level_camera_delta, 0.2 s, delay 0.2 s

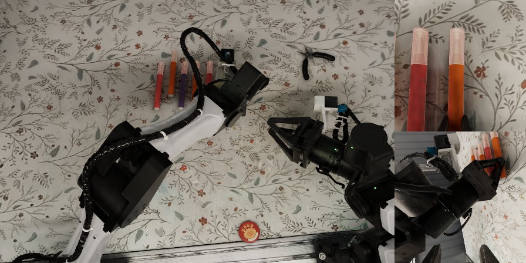R 155 706 225, -80 27 53, 21 96 -17, 36. L 59 833 352, 2 85 53, 100 1 -6, 14. Camera 849, -1 96 30, 100 1 0

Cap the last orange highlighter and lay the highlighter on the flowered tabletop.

R499497501501500500499 L500500500500500500486
